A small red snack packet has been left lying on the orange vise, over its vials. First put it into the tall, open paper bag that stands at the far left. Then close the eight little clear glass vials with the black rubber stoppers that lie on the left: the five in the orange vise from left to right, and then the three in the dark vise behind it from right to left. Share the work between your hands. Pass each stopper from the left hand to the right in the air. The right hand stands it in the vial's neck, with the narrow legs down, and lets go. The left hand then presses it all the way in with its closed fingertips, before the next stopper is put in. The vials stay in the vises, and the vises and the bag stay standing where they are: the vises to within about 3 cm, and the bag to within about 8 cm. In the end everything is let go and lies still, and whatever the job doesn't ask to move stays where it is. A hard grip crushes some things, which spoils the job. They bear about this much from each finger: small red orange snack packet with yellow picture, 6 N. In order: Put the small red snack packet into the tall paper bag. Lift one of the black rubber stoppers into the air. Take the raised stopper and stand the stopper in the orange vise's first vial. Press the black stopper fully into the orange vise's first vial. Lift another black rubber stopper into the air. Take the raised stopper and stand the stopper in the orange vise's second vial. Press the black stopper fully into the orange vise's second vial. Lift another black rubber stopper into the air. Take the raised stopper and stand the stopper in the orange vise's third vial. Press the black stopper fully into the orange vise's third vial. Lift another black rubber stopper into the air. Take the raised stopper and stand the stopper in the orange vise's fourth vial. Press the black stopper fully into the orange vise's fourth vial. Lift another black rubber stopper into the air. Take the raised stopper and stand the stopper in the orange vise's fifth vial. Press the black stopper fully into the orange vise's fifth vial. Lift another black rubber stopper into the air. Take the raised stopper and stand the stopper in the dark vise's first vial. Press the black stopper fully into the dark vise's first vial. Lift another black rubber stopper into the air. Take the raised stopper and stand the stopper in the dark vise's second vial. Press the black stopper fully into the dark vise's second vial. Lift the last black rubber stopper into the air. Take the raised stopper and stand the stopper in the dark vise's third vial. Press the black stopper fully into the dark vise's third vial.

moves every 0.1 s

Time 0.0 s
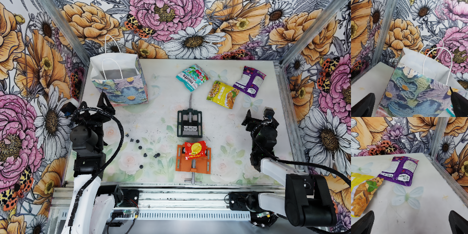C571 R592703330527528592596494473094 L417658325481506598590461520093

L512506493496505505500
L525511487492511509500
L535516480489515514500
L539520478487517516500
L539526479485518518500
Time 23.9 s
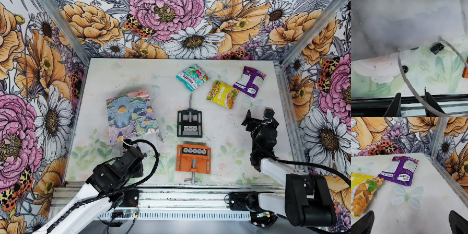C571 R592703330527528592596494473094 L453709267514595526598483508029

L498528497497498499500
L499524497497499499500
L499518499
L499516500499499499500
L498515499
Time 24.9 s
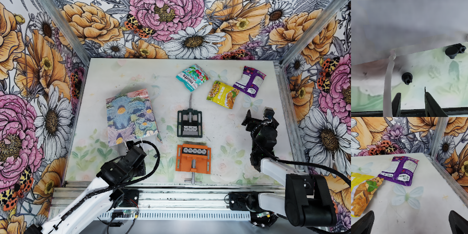C571 R592703330527528592596494473094 L453722267513597519598484512029

L497505497497501502500
L497502497
L497501497
L496501497
L496501497
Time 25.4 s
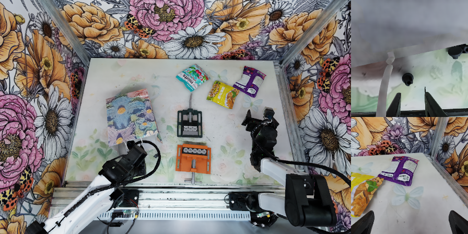C571 R592703330527528592596494473094 L453722267513598517598485512029

L496501497
L496502496
L497502497
L497502497
L498502497
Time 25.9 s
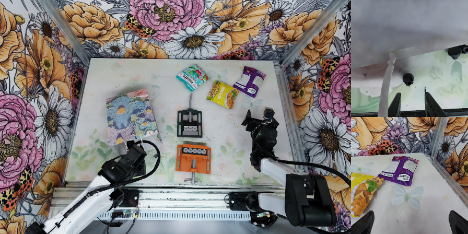C571 R592703330527528592596494473094 L453722267513598518598485511029

L498502497
L499501498
hold
hold
hold
L502502502498500502500
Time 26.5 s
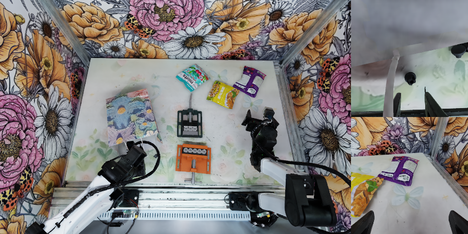C571 R592703330527528592596494473094 L453723267513598517598485511029

L503504503496500503500
L503509504493500505500
L504509505493500506500
L506504508497500503500
L508501510499500502500
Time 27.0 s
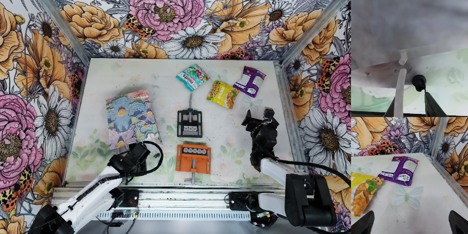C571 R592703330527528592596494473094 L451728265504600505599496513029

L507501511499500501500
L507503510497500503500
L506502509
L506501508499500501500
L506502508499500502500
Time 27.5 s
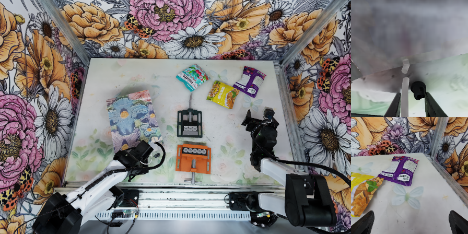C571 R592703330527528592596494473094 L452730265499600499599501513029

L506502508
L506500508
L505498508
L504498507
L504498506
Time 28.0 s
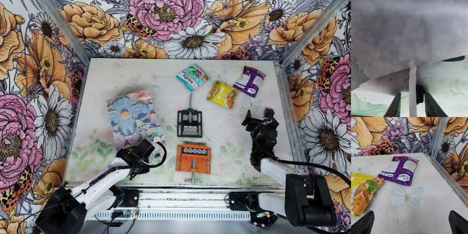C571 R592703330527528592596494473094 L452731266498600497599502512029

L504498506
L503497506
L502498505
L500499503
hold
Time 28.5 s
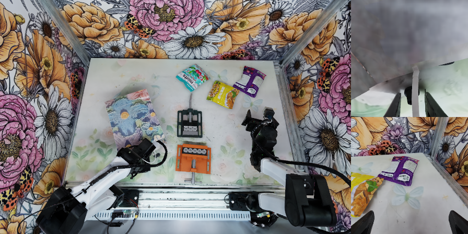C571 R592703330527528592596494473094 L453730267499600499599501512029

hold
hold
hold
L500500500499500500479
L500500500499500500479
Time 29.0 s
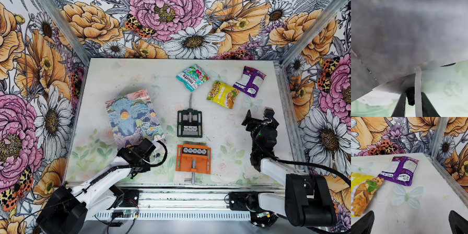C571 R592703330527528592596494473094 L453730267498600499599502513013

L500500499499500500490
hold
hold
hold
R487497494501492502460 L500489499
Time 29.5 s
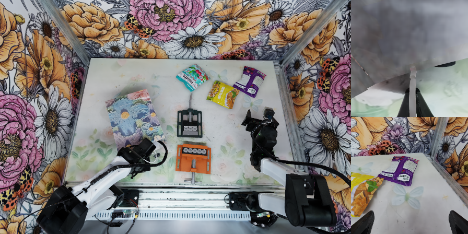C571 R592703329527529592596494474084 L453730268498600499599502513009

R473494487501484504460 L500478499
R463490481502478505469 L501467499500500491500
R457488480502475506488 L501461498499500483500
R455492480501473506494 L508465498497501478500
R452497479499471506500 L518469500495504476500
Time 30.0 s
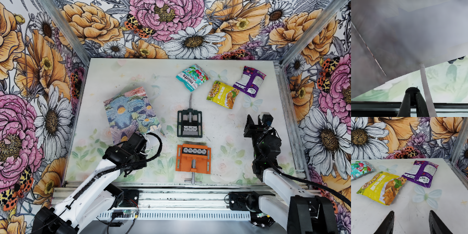C571 R580697323502524597600501498043 L454717271513599503598487516009

R450499477498471506500 L529475503494506474500
R449498476498470506500 L534477507495506472500
R449497476499470506500 L537478509496505470500
R450498475499470506500 L539476512497505469500
R449499474498470506500 L541474516499504468500
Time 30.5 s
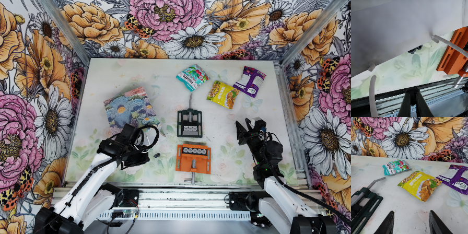C571 R563694316467521592595508532043 L464710274542591495590459516009

R450497473499470506500 L542472519501504467500
R450495472499471506500 L542471520502503467500
R452495472499471507500 L542469521502503466500
R452494471499471507500 L541467522502502466500
R454493472500471507500 L541466523502501465500
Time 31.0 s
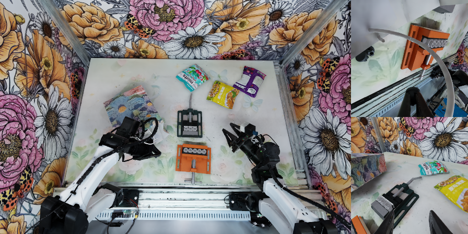C571 R545691307436517575577514562043 L477702280570571493572432516009

R454490472501471507500 L540464523502501465500
R455488473502472508500 L540464523502501465500
R455484474503472508500 L538465521501502465500
R456481475504472508500 L538466519500503465500
R457478477505473508500 L537467516500503466500
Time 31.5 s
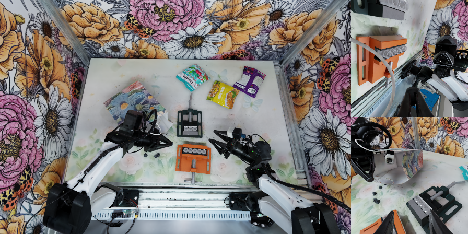C571 R528690297413512548550521584043 L490694289590542495543412520009

R460476480506475508500 L534467514502504468500
R469479485505480507500 L527468511503504473500
R474483490505483506500 L523471507505504476500
R477486494504486506500 L521475503505503479500
R478488496504487505500 L519480498505504482500
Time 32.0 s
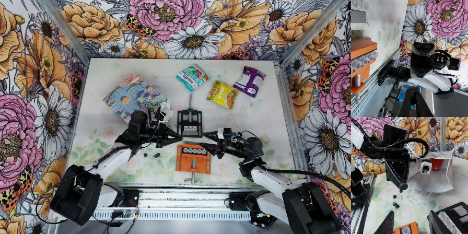C571 R517687293404505527528522594043 L500689293598518495519405523009

R481489497504489504500 L515481497506503484500
R485488498504491504500 L511480497507503486500
R487490498503492503500 L509483496507502487500
R488493498502494503500 L505486496506502491500
R488494499501495502500 L502490495506502493500
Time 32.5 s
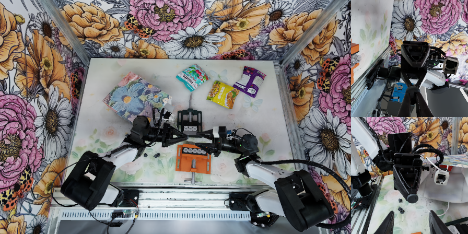C571 R512685292402501518518520596043 L505686293600506493507403522009

R488495500501495501500 L499491496505501495500
R490495500501496501500 L499494496505501497500
R493496501 L498497496504501498500
R495499500 L498498495503501498500
R496498500 L499498496503501498500
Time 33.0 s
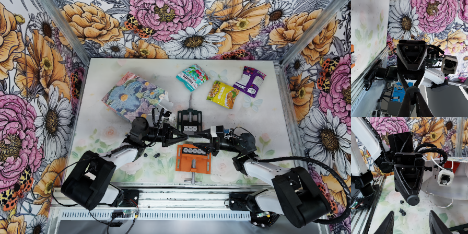C571 R510685292401501515515519597043 L505685293600504494505402520009

R496498500 L500498497503501499500
R496497500 L500498498
R497498500
hold
hold
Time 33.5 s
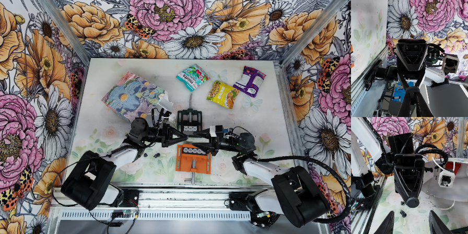C571 R509684292401500514514519597043 L505684293600503493504402518009

hold
hold
hold
hold
R495501502500499500500
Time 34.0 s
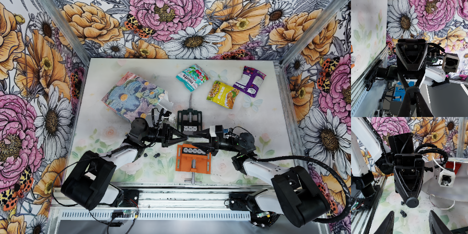C571 R509684292401500514514519597043 L505684293600503493504402517009

R492501503500498500500
R490501503
R494500502
R495500501500499500500
R494500502500498500500
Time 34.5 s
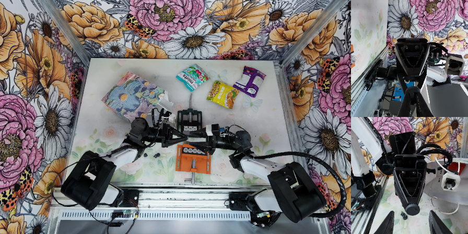C571 R506684293401500511511519598043 L505684293600503493505402518009

R493500502
R493500502
R495500501500499500500
R497501501
R499502501
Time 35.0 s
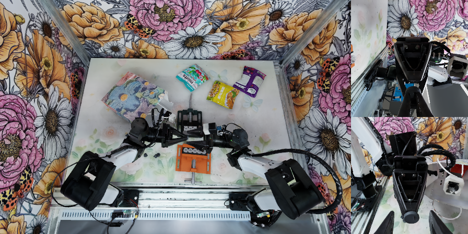C571 R503684293400500509508519598043 L505684292600503493504402518009

hold
hold
hold
R500501500499500500470
R500501500499500500470
R500500500500500500485
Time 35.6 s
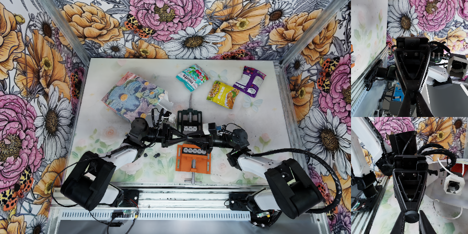C571 R503684293400500508508520598018 L505684293600503493504402518009

hold
hold
hold
R500500500500500500506 L500500500500500499512
L500500500500500499512
L500499500500500499507
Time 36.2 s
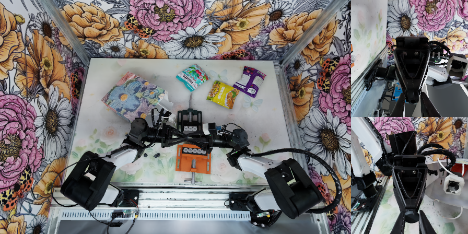C571 R503684293400500508508520598018 L505684292600503493504402518019

hold
hold
hold
R504500500 L490502502
R508500499 L480502502
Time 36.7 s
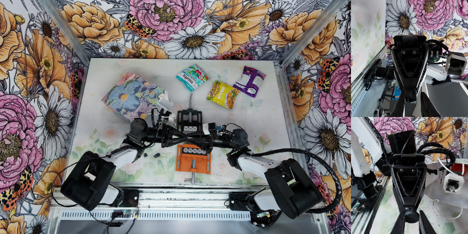C571 R503684293400500508508520598018 L504684292600502493503402518019

R507505498498502492500 L474503502502501509500
R505510496496503484500 L471501503506502516500
R504513495494505478500 L473499498509504522500
R502519497493506474500 L472507494509505526500
R501530496490507471500 L469523486505505531500
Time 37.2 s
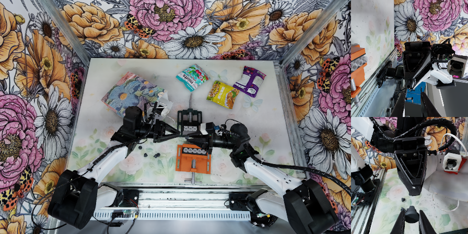C571 R503683293402516511514519597018 L496681295598516494517402507019

R503537494488508469500 L465529478504505535500
R506537493488508468500 L462526472507505537500
R508532493490508469500 L461523468509506539500
R509528493491508469500 L461523466510506538481
R510526492492507469500 L463524467508506537481
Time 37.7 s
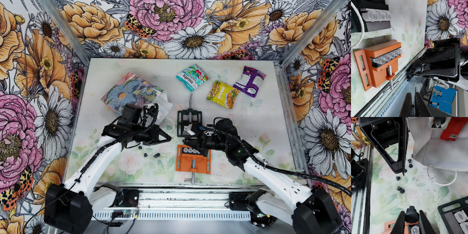C571 R501692291414550515529523593018 L487688290586551495551414495003

R510524492492507469500 L465524470507505534494
R511526493492507469500 L468521475507505533500
R512529493491508469500 L469517478508504531500
R514530492490508469500 L469514481509504531500
R514527492491508469500 L468513483509503531500
